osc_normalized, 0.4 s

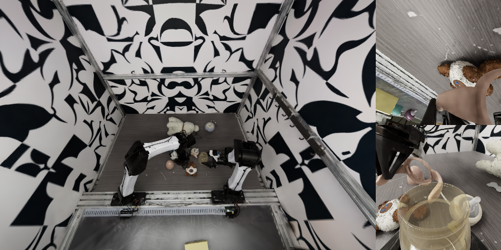R 242 -180 53, 21 97 -13, 98 -22 -2, 67. L 167 -43 86, -38 -15 -91, 76 -62 -22, 9. Camera -135 -57 893, 64 -1 -77, -2 -100 0

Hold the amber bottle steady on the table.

[0.000, 0.000, 0.000, 0.000, 0.000, 0.000, -0.19, -0.001, -0.001, -0.004, -0.001, 0.007, 0.003, 1.00]
